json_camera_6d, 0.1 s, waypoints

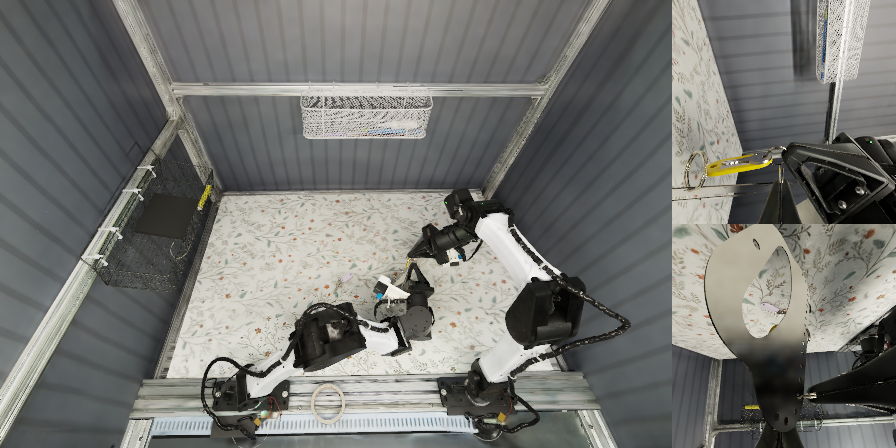R 220 88 816, -69 45 57, -5 75 -66, 2. L 222 124 810, 6 -84 54, 8 -53 -84, 2. Camera 900, 0 -61 -79
{"right": {"position": [0.220, 0.088, 0.816], "rotation": [0.724, 0.481, 0.495, -0.049, 0.751, -0.658], "gripper": 0.002}, "left": {"position": [0.222, 0.124, 0.810], "rotation": [-0.995, -0.098, -0.035, 0.082, -0.531, -0.843], "gripper": 0.002}}

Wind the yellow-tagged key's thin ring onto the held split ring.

{"right": {"position": [0.221, 0.088, 0.816], "rotation": [0.725, 0.480, 0.495, -0.046, 0.750, -0.659], "gripper": 0.000}, "left": {"position": [0.223, 0.121, 0.813], "rotation": [-0.994, -0.102, -0.029, 0.079, -0.533, -0.843], "gripper": 0.000}}
